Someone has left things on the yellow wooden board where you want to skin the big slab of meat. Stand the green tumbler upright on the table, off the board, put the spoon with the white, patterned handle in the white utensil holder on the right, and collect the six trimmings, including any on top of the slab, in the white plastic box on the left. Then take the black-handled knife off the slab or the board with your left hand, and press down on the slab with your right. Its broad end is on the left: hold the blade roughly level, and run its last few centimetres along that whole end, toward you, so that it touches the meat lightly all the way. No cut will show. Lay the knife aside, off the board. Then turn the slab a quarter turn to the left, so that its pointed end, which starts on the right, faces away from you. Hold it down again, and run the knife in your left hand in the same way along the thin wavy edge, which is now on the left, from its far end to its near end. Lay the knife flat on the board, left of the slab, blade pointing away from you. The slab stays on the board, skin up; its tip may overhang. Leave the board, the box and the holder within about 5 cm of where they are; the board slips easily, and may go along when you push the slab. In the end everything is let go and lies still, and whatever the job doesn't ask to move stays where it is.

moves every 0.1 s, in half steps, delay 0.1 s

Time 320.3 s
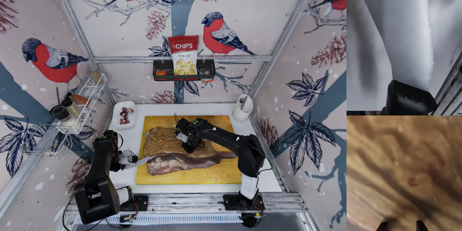C550 R523693346498600500571502571026 L420696320485598490514492401025

R512526495495500488500 L492504462483534514490
R512526495495500488500 L491502464484534513490
R511526496495500488500 L491502464484534513490
R512526495495500488500 L491504461484532513490
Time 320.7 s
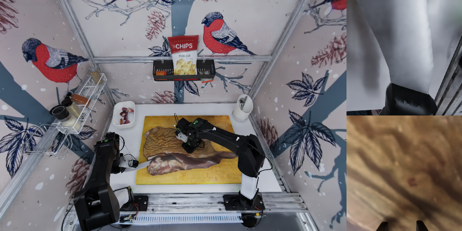C550 R523693346498600500571502571026 L420696318481598492503493400025

R512526495495500488500 L491504464486534514490
R512526495495500488500 L491504467486532514490
R511526496495500488500 L491506467484532516490
R512526495495500488500 L493508465483532514490
